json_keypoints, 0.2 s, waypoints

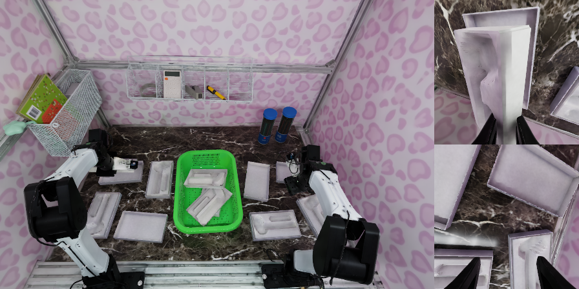R 286 -379 125, 29 -14 -95, 18 -97 19, 61. L 415 386 108, 34 16 -93, -94 2 -34, 21. Camera -109 -32 876, 64 -4 -77, -5 -100 1
{"right": {"points": [251.5, -362.2, 239.1, 278.6, -339.5, 117.4, 292.9, -418.0, 133.1]}, "left": {"points": [374.2, 366.5, 219.1, 395.8, 386.3, 101.0, 434.1, 385.6, 114.9]}}

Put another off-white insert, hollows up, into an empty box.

{"right": {"points": [251.2, -362.2, 239.0, 278.3, -339.0, 117.3, 292.7, -418.5, 133.2]}, "left": {"points": [373.9, 366.2, 212.9, 407.7, 385.4, 99.0, 426.3, 385.2, 106.2]}}
